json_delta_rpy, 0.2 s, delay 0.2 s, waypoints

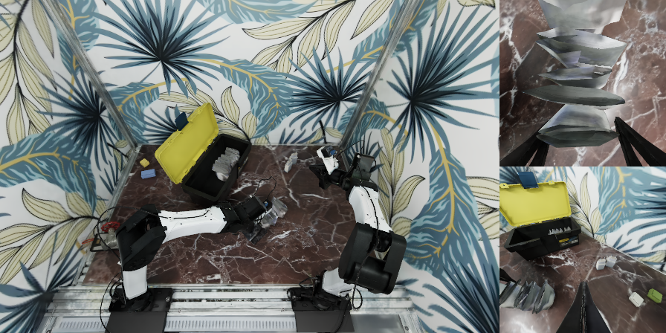R 401 -301 235, 69 62 -38, 67 -74 0, 0. L 241 -84 65, 29 -35 -89, -77 -63 -1, 83. Camera -118 -58 894, 62 -1 -78, -1 -100 0

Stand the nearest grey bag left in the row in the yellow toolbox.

{"right": {"position": {"x": -0.8, "y": 0.5, "z": 0.3}, "rotation": {"roll": 0.1, "pitch": 0.4, "yaw": -0.4}}, "left": {"position": {"x": 6.5, "y": -5.0, "z": 7.1}, "rotation": {"roll": -1.3, "pitch": -0.6, "yaw": -0.2}, "grip": 0.90}}
